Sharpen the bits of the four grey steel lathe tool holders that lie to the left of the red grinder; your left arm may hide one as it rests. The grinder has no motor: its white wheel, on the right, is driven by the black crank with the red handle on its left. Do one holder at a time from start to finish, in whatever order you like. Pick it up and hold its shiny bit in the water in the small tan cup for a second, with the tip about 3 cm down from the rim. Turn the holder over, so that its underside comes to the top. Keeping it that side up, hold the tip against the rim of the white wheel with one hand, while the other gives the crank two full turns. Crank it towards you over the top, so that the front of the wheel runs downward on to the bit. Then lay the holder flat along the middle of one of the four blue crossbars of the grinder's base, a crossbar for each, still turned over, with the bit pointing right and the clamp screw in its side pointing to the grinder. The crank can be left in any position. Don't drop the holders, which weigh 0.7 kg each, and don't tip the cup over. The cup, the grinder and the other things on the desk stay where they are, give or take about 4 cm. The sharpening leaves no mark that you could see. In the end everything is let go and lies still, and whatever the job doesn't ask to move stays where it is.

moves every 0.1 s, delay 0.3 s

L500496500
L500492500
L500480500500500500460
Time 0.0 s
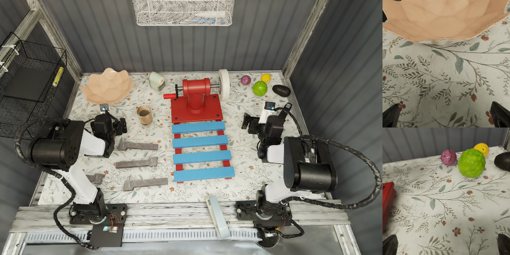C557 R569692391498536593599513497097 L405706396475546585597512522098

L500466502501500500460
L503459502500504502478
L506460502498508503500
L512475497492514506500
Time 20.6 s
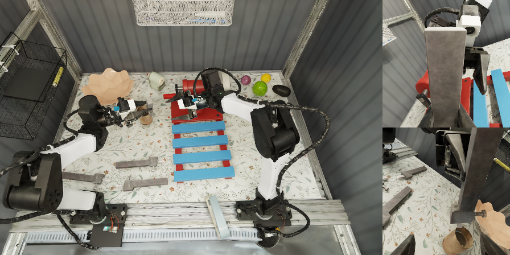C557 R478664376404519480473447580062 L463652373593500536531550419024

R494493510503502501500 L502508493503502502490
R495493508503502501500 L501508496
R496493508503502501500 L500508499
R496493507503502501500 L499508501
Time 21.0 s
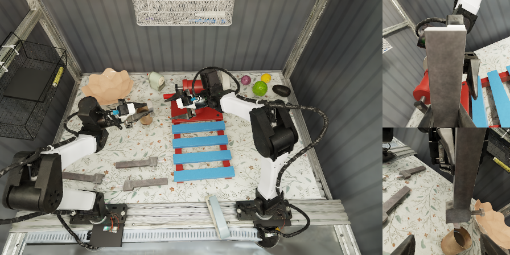C557 R477663377404519480473447581062 L464652370595499531526555421024

R497494507503502500500 L499509503497497501490
R497494507503502500500 L499509503497497501490
R497494506503501501500 L499507504497497500490
R498496504 L499505504497497500490
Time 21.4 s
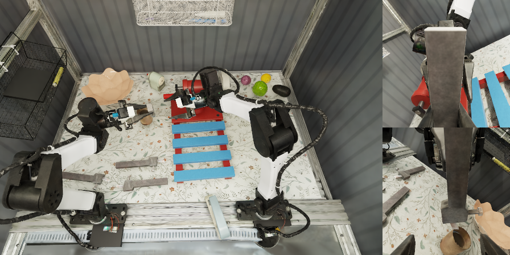C557 R476663377404519481474447581062 L464652368596498527523558422024

R499498502 L499504503497498500490
L500503502497499500490
L500502501
hold
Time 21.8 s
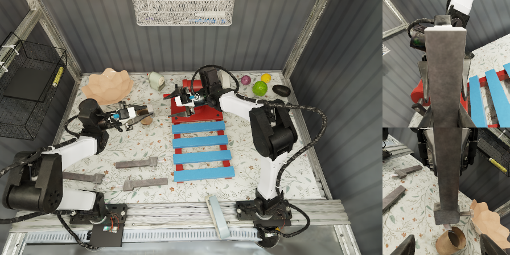C557 R476662379403518482475445580062 L464653369596499529525558422024

hold
hold
hold
R497500499
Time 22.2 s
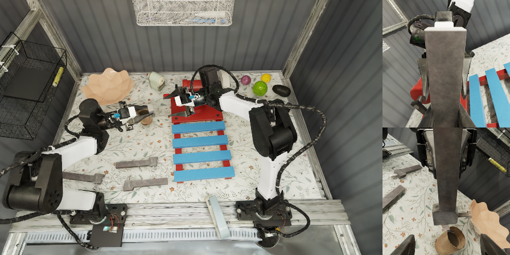C557 R476662379403518482475445580062 L464654369595500531526556421024

R494499498
R485499495
R479499493
R483500495
R484499497
R486499499
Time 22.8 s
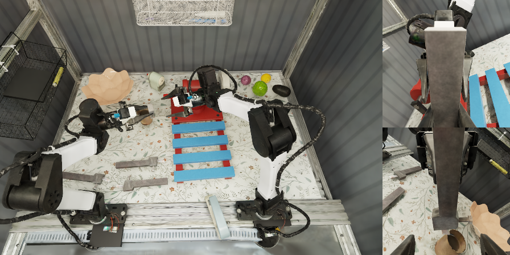C557 R473662378403518481474445579062 L464654369595500531526556421024

R486499499
R486499498
R489498500
R491498501
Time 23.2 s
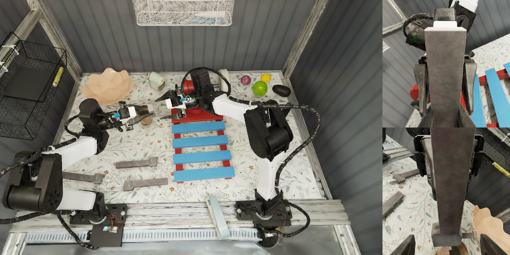C557 R467662375404518481474445579062 L464654369595500531526556421024

R492498501
R492499500
R492499500
R494499501
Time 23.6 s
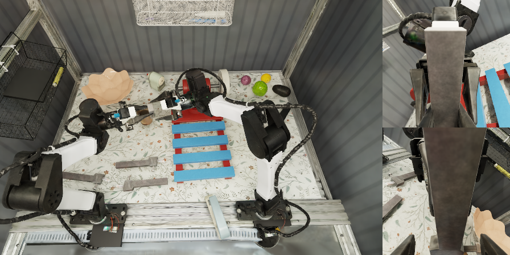C557 R464661374404519481474445580062 L464654369595500531526556421024

R496499501
R498499502
R499499502
R499499502501501501460
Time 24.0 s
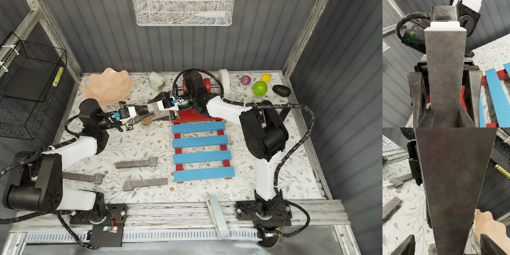C557 R461661373404519481474446580062 L464654369595500531526556421024

R500499502501501501460
R500500501501500500460
R500501501501500500476
R500501501501500500476
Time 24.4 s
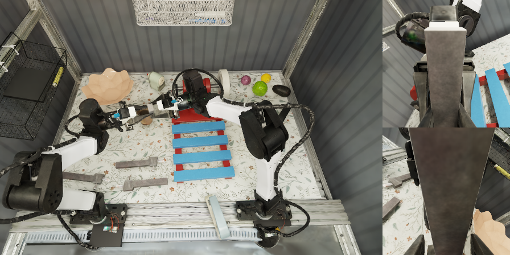C557 R461661374403518482474445580034 L464654369595500531526556421024

R500501501501500500476
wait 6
L500499500501500500540
L500499500501500500540
L500501500499500500534
R501484496503498504490 L500518497491500501500
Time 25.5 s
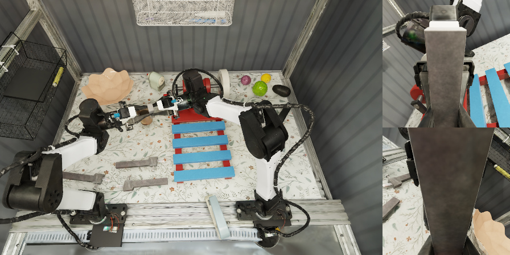C557 R461661374403518482474445580025 L464653369595499531526556421028

R501473494505497507490 L499520498489499501500
R501472494505497507490 L499521498489499501500
R501473493505497507490 L499520499490499501500
R501475493504497506490 L500516500491499501500
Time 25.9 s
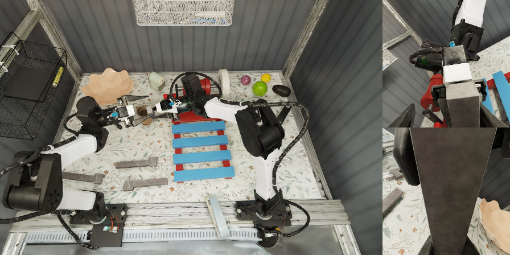C557 R461669376404524484474450583025 L464648370596496529525563427065

R501477493503497505490 L500510501494499501500
R501483495502497504490 L500506501496499500500
R502493497 L497503499
R503501499500500499490 L495501498
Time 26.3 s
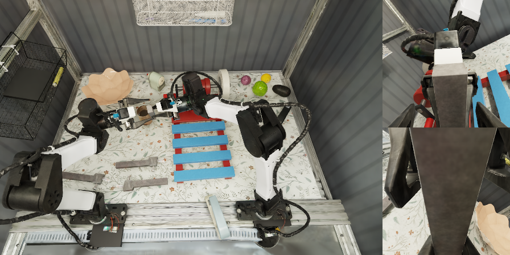C557 R461665375404521484475447581025 L464652369595498530525558423065

R508507500501501492490 L489499496
R514509500504502487490 L484497493
R522510500507502480490 L483496494499501501500
R526509501511503476490 L487496493497503502500
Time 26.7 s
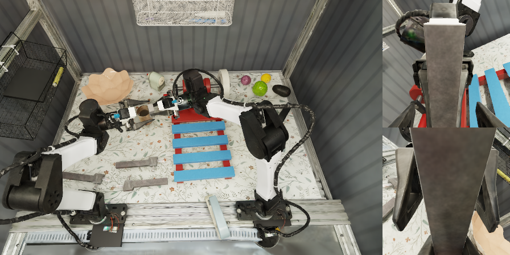C557 R461661373403518481474444579025 L464654369595500531526556421065

R534511502513503472490 L494498494494505503500
R541517499512503469490 L497498498493505503500
R545523496510502467490 L500499505493505503500
R547527494509502466490 L500502511492504504500
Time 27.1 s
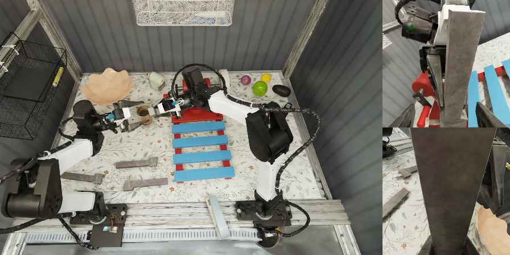C557 R464661371406529481467443575024 L459654368595501533527554420065

R549527492509501465490 L501508520492504504491
R550524491509500465490 L501515527490504504491
R551521492509500466490 L502520530490505503495
R551519493509500466490 L503520530490505503500
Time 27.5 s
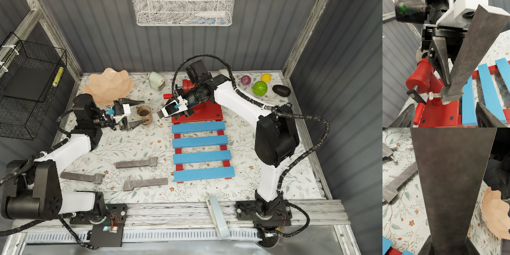C557 R475661371417556490453442567025 L459654369595507529523548415064

R552521494509500466490 L504517531492505503500
R552522496509500465490 L505516531492505503500
R553524499509500464490 L505516531492505503500
R553525500509500464490 L504518531492505503500
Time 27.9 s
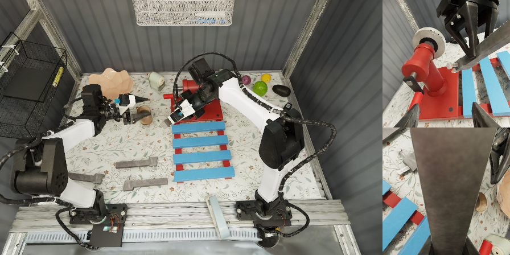C557 R486664369434576499440449561025 L459661380595515527520538409057

R554524502509499463490 L505520530491505503500
R556524503509499463490 L505520530491505503500
R558525503509499462490 L505521530490504503500
R559526502508500461490 L505521530490504503500
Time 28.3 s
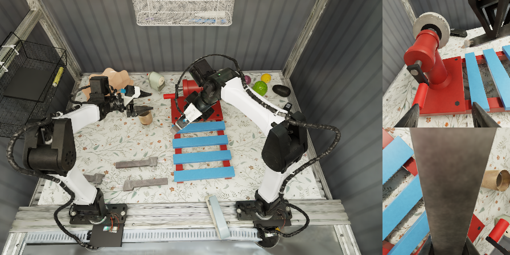C557 R496668370455589509429458557025 L460667391595521523516530406057

R551525497504499467490 L504515519493503502500
R550525496503499467490 L504515516493503501500
R549524496503499467490 L504513514493504501500
R549522497503500467490 L504511518494504501500
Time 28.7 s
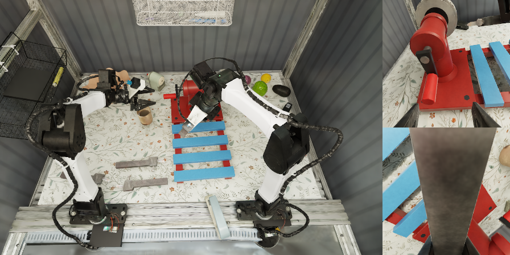C557 R505670373475594521422467553025 L461673402595527519513522403057

R543519496501499471490 L503510512495503500500
R541516497502499471490 L503509506495503500500
R540515497502499470490 L503507506495503500500
R540516496502499470490 L503506509497503500500
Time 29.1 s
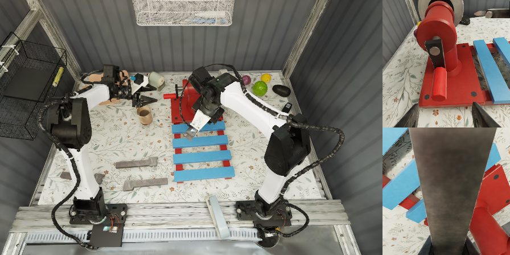C557 R511674374489596527418476552025 L462676407594530516511517402057

R541515497502500470490 L503507507497502499500
R540514497501500472490 L503507504497502499500
R540512497502500470490 L503505503497502499500
R540512497503500469490 L503503504498502499500
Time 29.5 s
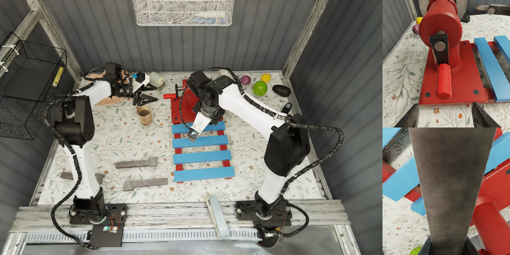C557 R514675374498595531416482551025 L462678410594532514510514401057

R540512497502500469490 L503502503499502498500
R539511497501501471490 L502502502499502498500
R539509498500501473490 L502503502499502498500
R537509497499501474490 L502503502499502498500
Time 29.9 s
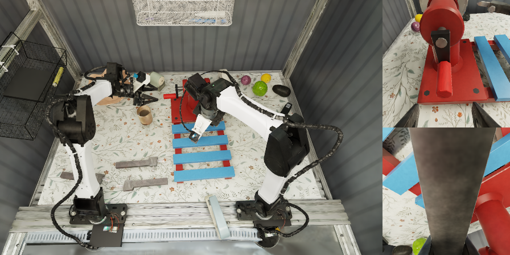C557 R516677374506594535415486550025 L462679410593533513510511401057

R536510496499501475490 L502502501
R535510495498501476490 L502499500
R534510495498501476490 L502496499
R533509496498501477490 L502495499
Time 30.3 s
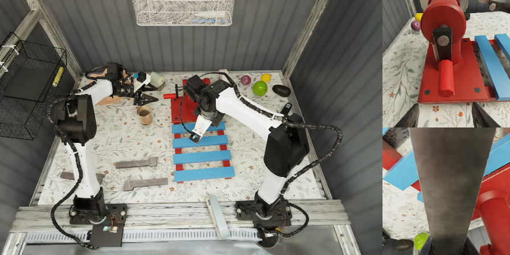C557 R517677375509592537414488550025 L462680411593534512509510401057

R530508496498500479490 L502497499
R526507497498500482490 L501498499
R522503497499500485490
R517499499500500489490
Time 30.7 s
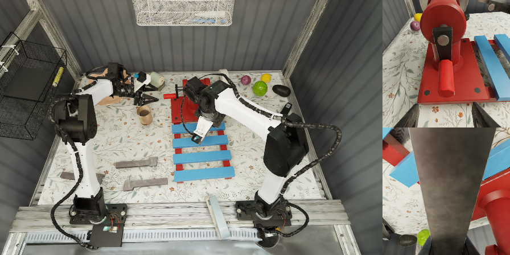C557 R520678375516592537414494551025 L463680411594533512509510401057

R513497500501500492490
R508497501501500495490
R505498501501500497490
R502499501
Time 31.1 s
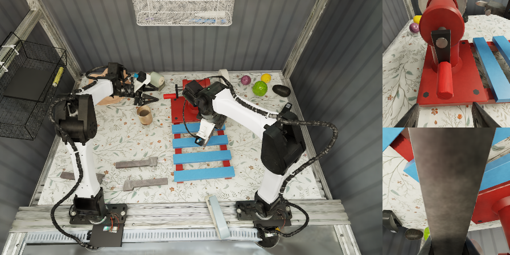C557 R524679374525590535414504551025 L463680411594532511508510401057

hold
hold
hold
R499500501 L503501501
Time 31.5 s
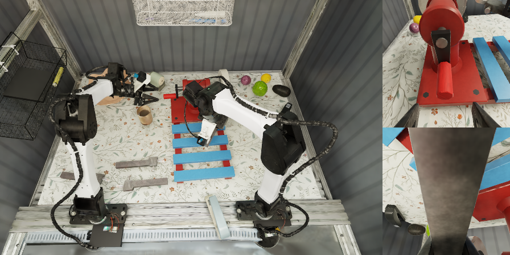C557 R525679374528589536414507551025 L463680411594532511508510401057

R499500503 L506502501
R499500507 L514504502
R498499511 L521508503
R497497514 L524511504500499500485
R497494516 L521515504499498501485
R498492516502500503490 L516516505498497502492
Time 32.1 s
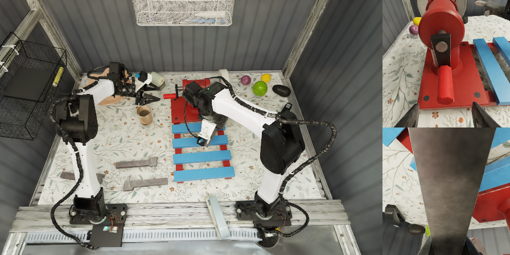C557 R525680374529589535414508550025 L465679411594531510507512401057

R498492514502500503490 L511515506498496502500
R497493511502500503490 L505513506499496503500
R496494510502501503490 L504513505499496503500
R496494511502501503490 L504513504499496503500
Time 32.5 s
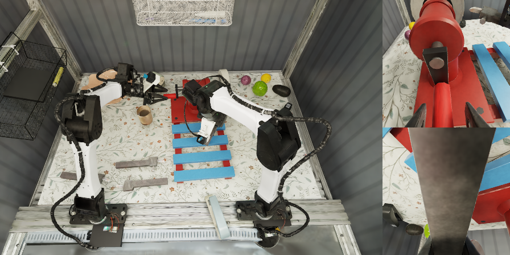C557 R525681377530589534414510550025 L473680411595529508505512401043

R497493512502501503490 L506513504499496503500
R497493512502501503490 L507514503498497503500
R498493510502501503490 L505514503498497503500
R498493510502501503490 L502513504498496503500
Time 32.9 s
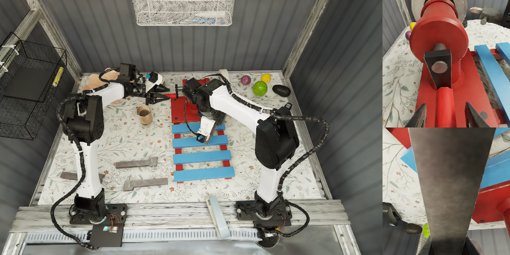C557 R525681378530589534414510550025 L475681412595529509505512401043

R498493510502500503490 L500511505499496503500
R498493509502501503490 L500509504500496503500
R497493508502501503490 L499509503500496503500
R497493507502501503490 L499509503499497503500
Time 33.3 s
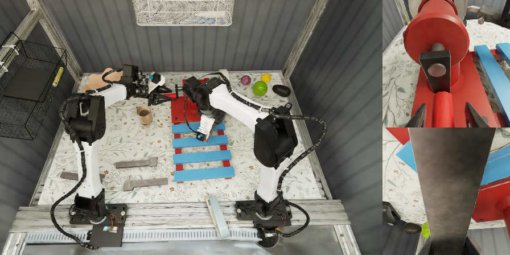C557 R525681380530589535414510550025 L478682412595529508505511401043

R497493506502501503490 L499509502499497503500
R497493506503501503490 L498509502499497503500
R497493506503501503490 L499509502499497502500
R497494506503501503490 L499507501
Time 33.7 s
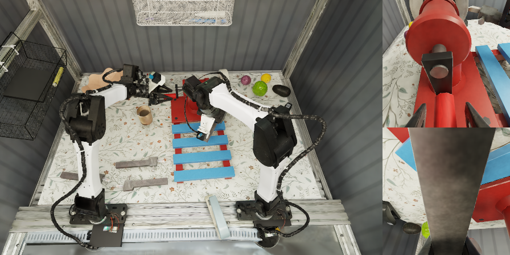C557 R525681380530589534414510550025 L478682412595529509506512401043

R497494506502501503490 L500503501
R498496505502501503490
R498497505502500502490
R498499504
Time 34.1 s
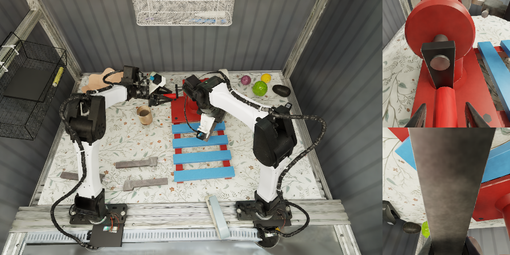C557 R525680381530589534414510550025 L477684412594532511508510401043

R498499504
R498499504
R498499504 L500500499500500500460
R498499503 L500500499500500500460
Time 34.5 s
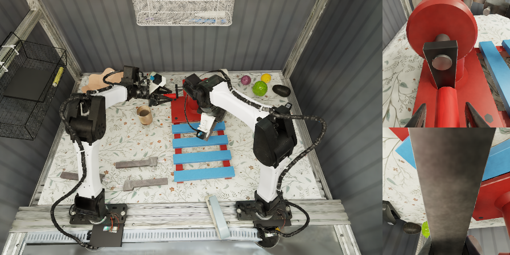C557 R525679381529589534414509550025 L477684413594532511508511401043

R498499503 L500499499500500500480
R499499503 L500499499500500500479
R499499503 L500499499500500500479
R499499502 L498501509
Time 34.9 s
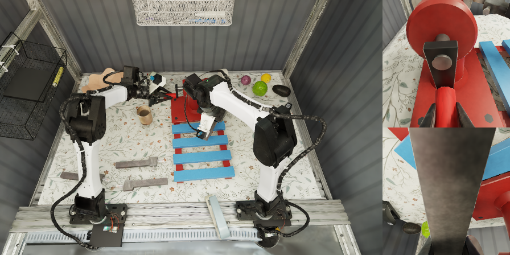C557 R525679381529589534414509550025 L477685413594532511508511401022

R499499502 L496503518502499500490
R499499502 L495493532503499500490
R499499502 L495485542504500499490
R499499502 L498470537503501498490
R499499502 L500461527502502498490
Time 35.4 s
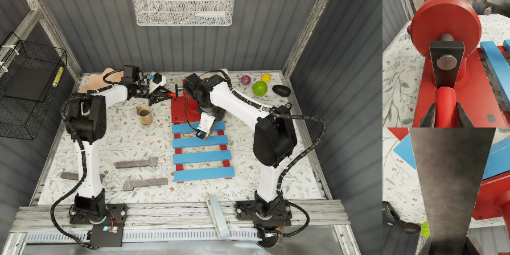C557 R525679381529589534414508550025 L477684414594532511508511401022

L501456513
L502447506504501500490
L503448495507501500490
L505450485507502500490
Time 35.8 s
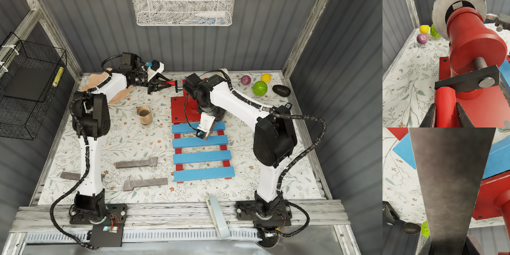C557 R525679381529589535414508550025 L477675424595529509507509401022

L506453475508502500490
L508450463507502500490
L508456450504502500490
L509471441497502500490
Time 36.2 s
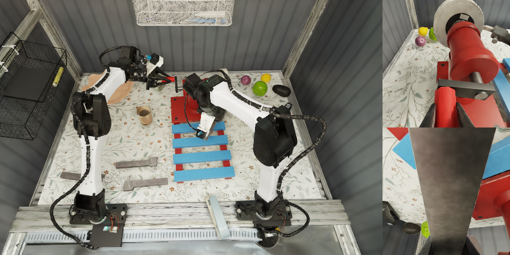C557 R525679381529589535414508550025 L477669423595530508507505400022

L507494446496501501490
L505509453496500502490
L504508467
L502516476
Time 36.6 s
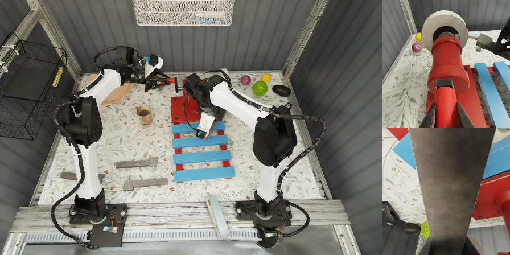C557 R525679381529589535414508550025 L478662411595531510508509401022

L501522480499499502490
L500523481498499502490
L499529487497498503490
L498531491495498503490
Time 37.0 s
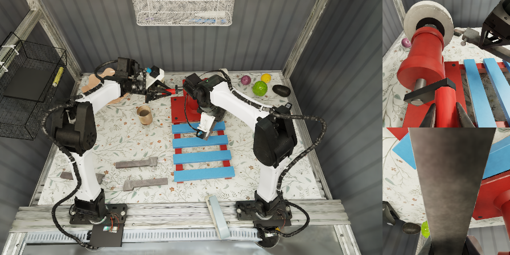C557 R525679381529589535414508550024 L478668402594532510508508401022

L497532491493498503490
L496534501492497502490
L495538511492497502490
L493542522491497502490
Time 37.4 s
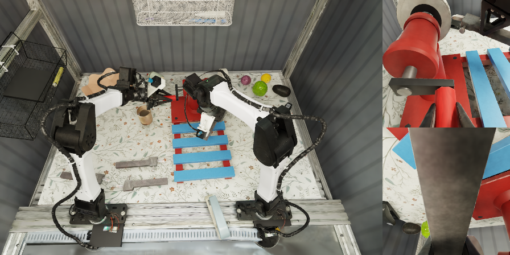C557 R525679381529589535414508550024 L478675401594532513508517402022

L493540530492497501490
L493527536493498501490
L494516540494499500490
L495502540495499500490
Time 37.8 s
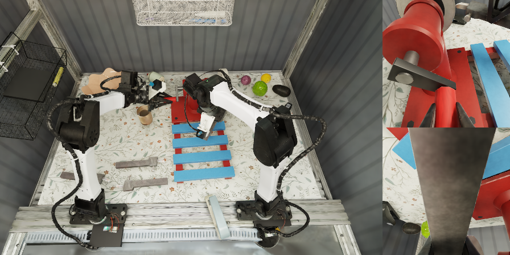C557 R525679381529589535414508550025 L478682405594532514508519402022

L496492538496500499490
L498479531496501499490
L499470528497501499490
L501459518499501499490
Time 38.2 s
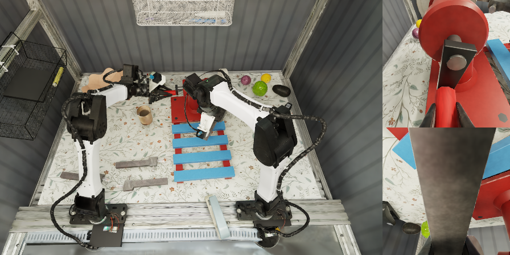C557 R525679381529589535414508550025 L477683418594530513508518402022

L501451511502501500490
L503451500504501501490
L504449490506502500490
L506452480508502500490
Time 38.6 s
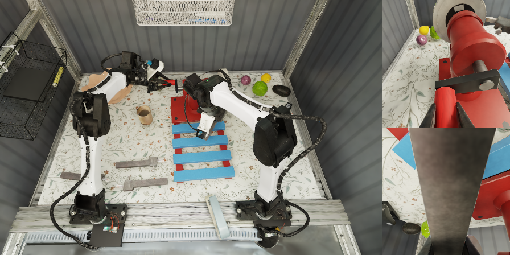C557 R525679381529589535414508550025 L477674424596528509507507401022

L507449470509502500490
L508452456507502500490
L509460445501502500490
L508482443496502500490
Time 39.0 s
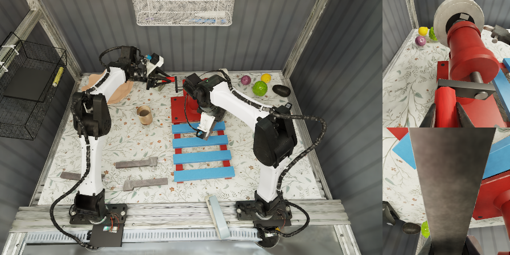C557 R525679381529589535414508550025 L477669423595530509507506400022

L507501450496501501490
L505503464
L503512472498500502490
L502519475498499502490
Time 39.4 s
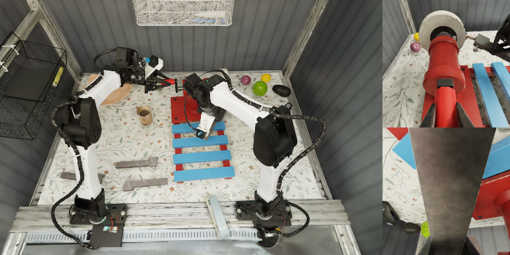C557 R525679381529589535414508550025 L478662409595531510508509401022

L502519477498499503490
L500526483497499503490
L499528488496498503490
L498530488495498503490
